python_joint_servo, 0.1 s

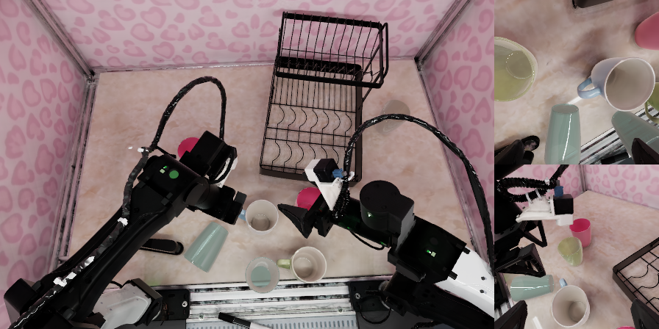R joints 47 51 43 -16 -7 9, 208 -53 259, 52 74 -42, 75 -63 -19, 90. L joints -37 81 73 -68 9 -11, 215 110 178, 8 -24 -97, -45 -87 18, 90. Camera 27 52 860, 38 -1 -93, -4 -100 -1
right.servo_j([0.818, 0.888, 0.749, -0.287, -0.123, 0.154])
right.gripper.move(0.090)
left.servo_j([-0.644, 1.422, 1.269, -1.191, 0.149, -0.195])
left.gripper.move(0.090)

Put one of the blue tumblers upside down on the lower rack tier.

right.servo_j([0.745, 0.959, 0.797, -0.407, -0.232, -0.141])
left.servo_j([-0.651, 1.543, 1.320, -1.359, 0.118, -0.137])
